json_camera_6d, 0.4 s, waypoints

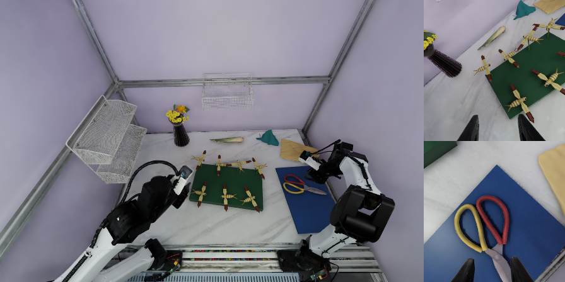R 469 164 841, -24 36 90, 70 -58 42, 33. L -106 151 650, 37 -26 89, 78 60 -15, 40. Camera 884, -3 -66 -75
{"right": {"position": [0.469, 0.164, 0.841], "rotation": [-0.673, -0.731, 0.113, 0.699, -0.578, 0.421], "gripper": 0.033}, "left": {"position": [-0.106, 0.151, 0.650], "rotation": [0.500, -0.756, -0.423, 0.785, 0.602, -0.148], "gripper": 0.040}}

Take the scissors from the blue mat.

{"right": {"position": [0.476, 0.180, 0.848], "rotation": [-0.749, -0.624, 0.224, 0.638, -0.587, 0.498], "gripper": 0.033}, "left": {"position": [-0.097, 0.150, 0.639], "rotation": [0.557, -0.715, -0.422, 0.722, 0.668, -0.180], "gripper": 0.039}}
